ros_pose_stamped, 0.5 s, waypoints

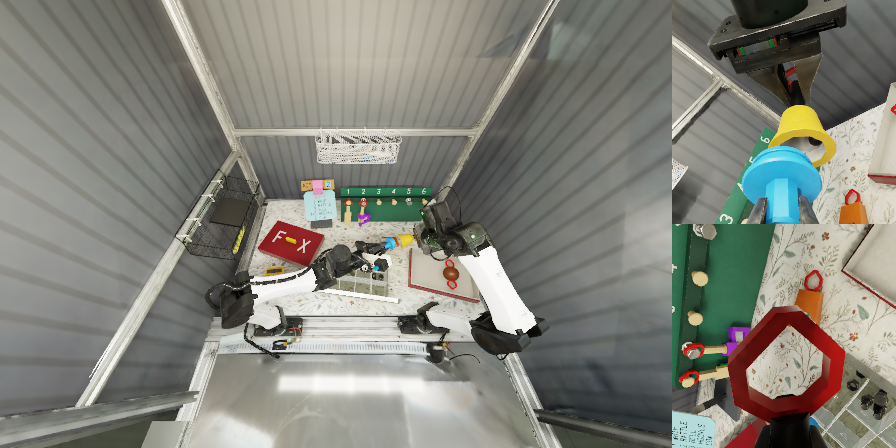R 239 -252 319, 60 -6 -79, -77 -30 -56, 16. L 195 -115 319, 43 -90 2, -58 -30 -76, 16. Camera -147 49 897, 61 1 -79, -1 -100 -2
right_pose: {position: {x: 0.2392, y: -0.2525, z: 0.3194}, orientation: {x: -0.758, y: 0.569, z: -0.274, w: 0.167}}
right_gripper: {position: 0.0164}
left_pose: {position: {x: 0.1953, y: -0.1152, z: 0.3189}, orientation: {x: 0.382, y: -0.585, z: 0.709, w: 0.095}}
left_gripper: {position: 0.0163}

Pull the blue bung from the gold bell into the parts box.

right_pose: {position: {x: 0.2405, y: -0.2754, z: 0.3226}, orientation: {x: -0.735, y: 0.585, z: -0.316, w: 0.134}}
right_gripper: {position: 0.0000}
left_pose: {position: {x: 0.1912, y: -0.1081, z: 0.3229}, orientation: {x: 0.381, y: -0.581, z: 0.712, w: 0.097}}
left_gripper: {position: 0.0000}
